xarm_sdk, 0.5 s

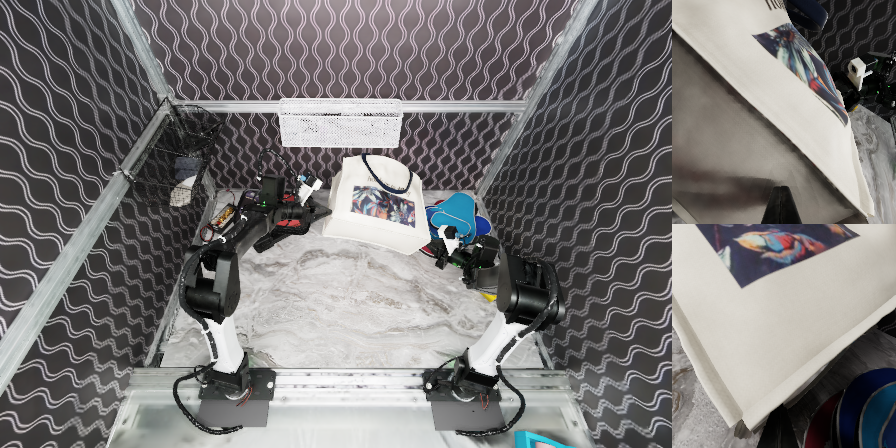R 410 -265 103, 66 73 -19, 75 -66 5, 0. L 441 67 222, 23 -92 -33, -84 -35 40, 0. Camera -123 38 883, 62 0 -79, 0 -100 0
right.set_servo_cartesian([410.0, -265.5, 102.7, 164.7, -78.6, 63.6])
right.set_gripper_position(0)
left.set_servo_cartesian([440.7, 66.8, 221.6, 129.2, -58.8, -20.9])
left.set_gripper_position(0)

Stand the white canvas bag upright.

right.set_servo_cartesian([395.3, -254.9, 96.4, 183.3, -80.5, 53.8])
left.set_servo_cartesian([426.2, 50.3, 216.9, 129.8, -61.0, -23.8])
